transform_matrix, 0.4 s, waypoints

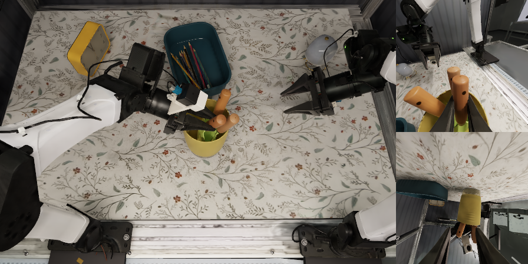R 314 -173 140, -3 81 -59, -98 -13 -12, 43. L 236 18 186, -24 -93 -28, -96 27 -8, 22. Camera 0 37 726, 37 1 -93, 2 -100 -1
right matrix: 0.171 -0.985 -0.032 0.314 -0.574 -0.126 0.809 -0.173 -0.801 -0.120 -0.587 0.140; gripper: 0.043
left matrix: -0.152 -0.958 -0.243 0.236 -0.244 0.275 -0.930 0.018 0.958 -0.082 -0.276 0.186; gripper: 0.022

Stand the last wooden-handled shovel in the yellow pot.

right matrix: 0.175 -0.984 -0.029 0.314 -0.575 -0.127 0.808 -0.172 -0.799 -0.125 -0.588 0.139; gripper: 0.044
left matrix: -0.135 -0.962 -0.237 0.236 -0.256 0.265 -0.929 0.022 0.957 -0.065 -0.283 0.182; gripper: 0.012
